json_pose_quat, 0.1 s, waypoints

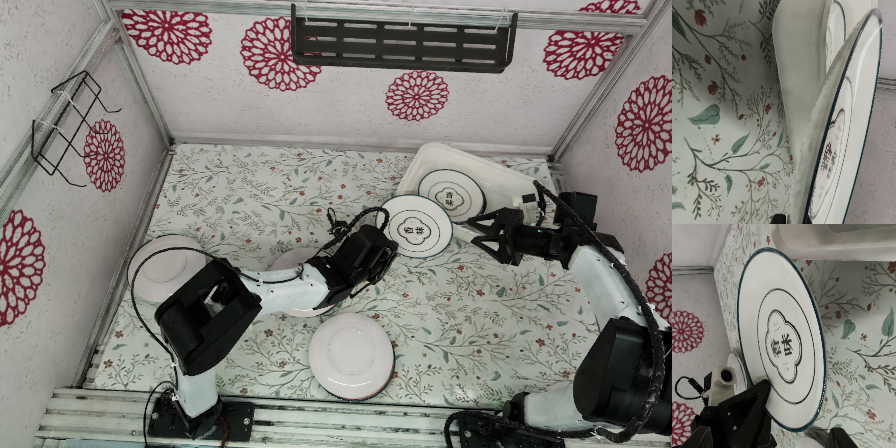R 360 -237 183, 47 74 -49, -24 -43 -87, 51. L 352 -67 118, 66 -56 -49, 37 -32 87, 5. Camera -117 49 900, 56 1 -83, 5 -100 2
{"right": {"position": [0.360, -0.237, 0.183], "rotation": [0.485, -0.832, 0.227, -0.147], "gripper": 0.051}, "left": {"position": [0.352, -0.067, 0.118], "rotation": [0.457, 0.784, 0.361, 0.212], "gripper": 0.005}}

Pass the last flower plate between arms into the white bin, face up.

{"right": {"position": [0.357, -0.230, 0.176], "rotation": [0.491, -0.830, 0.230, -0.130], "gripper": 0.052}, "left": {"rotation": [0.457, 0.787, 0.356, 0.210], "gripper": 0.000}}
